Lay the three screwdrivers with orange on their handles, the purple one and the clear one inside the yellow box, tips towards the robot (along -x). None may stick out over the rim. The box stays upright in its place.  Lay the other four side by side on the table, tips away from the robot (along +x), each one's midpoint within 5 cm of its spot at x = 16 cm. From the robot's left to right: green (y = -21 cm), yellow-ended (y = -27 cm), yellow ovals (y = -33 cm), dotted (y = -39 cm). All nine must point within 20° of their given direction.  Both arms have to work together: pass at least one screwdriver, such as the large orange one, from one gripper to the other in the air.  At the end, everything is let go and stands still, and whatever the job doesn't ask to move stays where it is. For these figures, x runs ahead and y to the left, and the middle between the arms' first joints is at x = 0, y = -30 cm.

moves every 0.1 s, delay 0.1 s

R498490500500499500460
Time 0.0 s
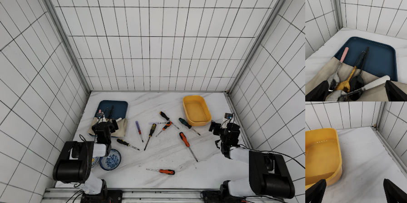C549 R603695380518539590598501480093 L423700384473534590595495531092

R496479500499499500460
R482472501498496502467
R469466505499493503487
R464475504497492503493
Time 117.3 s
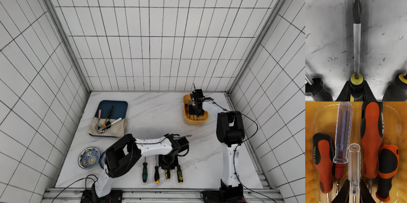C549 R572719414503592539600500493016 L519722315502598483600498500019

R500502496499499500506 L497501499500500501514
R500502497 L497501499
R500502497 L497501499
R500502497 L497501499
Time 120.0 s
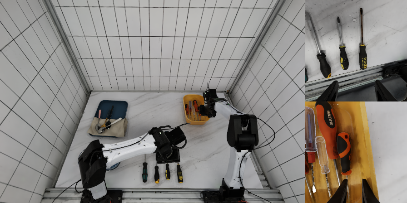C549 R588711407506592539598501483023 L522693317530595496595470498059

R494455504511502499500
R492444505513502499500
R488440505514502499500
R486441505514502499500
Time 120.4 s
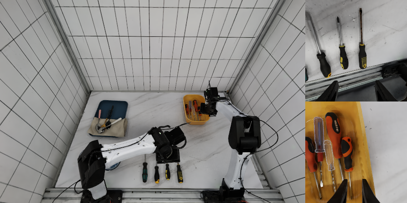C549 R587704407506590544598502482023 L522693317530595497595470498059

R488447503513502499500
R490452503512502500500
R493456502511503500500
R495463502509503500500
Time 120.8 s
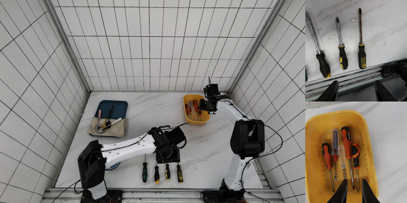C549 R583693407506585552599503483023 L522692317530595497595470498059

R495466502509503499527
R495468502508502499527
R496467502508502499515
R496467502509502500500
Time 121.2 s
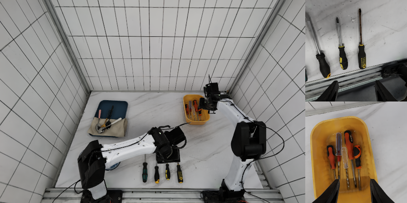C549 R582689407506584554598504483049 L523692317530595497595470498059

R496466502509502500500
R496465503509502500500
R496468503509502500500
R497472503508502500500
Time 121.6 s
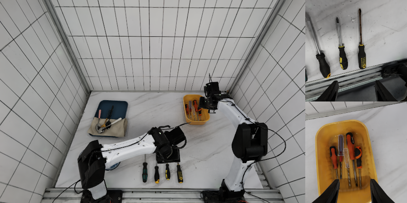C549 R581686407506583556598504483049 L523692317530595497595470498059

R498473503507502500500
R498475503507502500500
R498475503507502500500
R498477503506502500500
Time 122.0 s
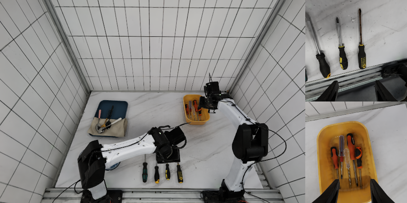C549 R581684407507582557598504483049 L523692317530595497595470498059

R499482504505501500500
R500491504503501500500
R501499502
R500502501
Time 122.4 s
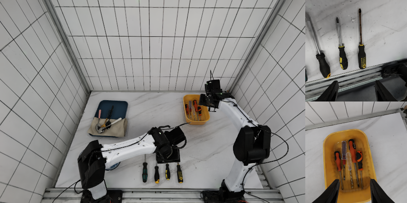C549 R581679407507579561598505482049 L523692317530595497595470498059

hold
hold
hold
hold
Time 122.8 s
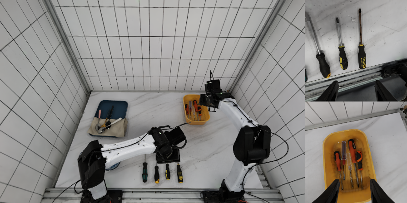C549 R581679408508579561598505481049 L523692317530595497595470498059

hold
hold
hold
hold
